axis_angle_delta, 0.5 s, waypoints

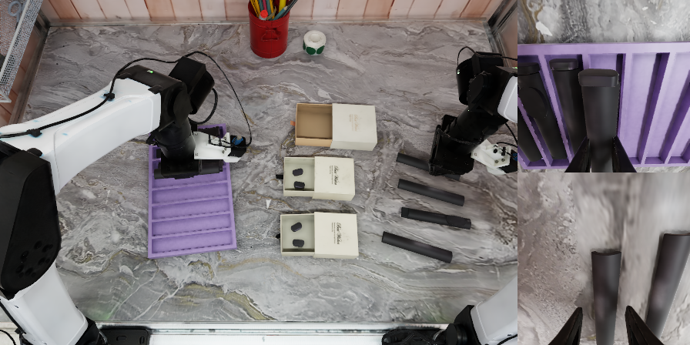R 345 -344 25, 0 0 -100, -94 35 0, 42. L 324 154 45, 0 0 -100, -99 -11 0, 20. Camera 29 8 693, 40 1 -92, 0 -100 -1

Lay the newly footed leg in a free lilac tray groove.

right position: -0.2 0.4 -1.2; rotation: 0.20 0.02 0.98 0.7; gripper: 4.3
left position: -0.4 -0.1 -1.6; rotation: 0.07 0.99 0.10 0.5; gripper: 0.0
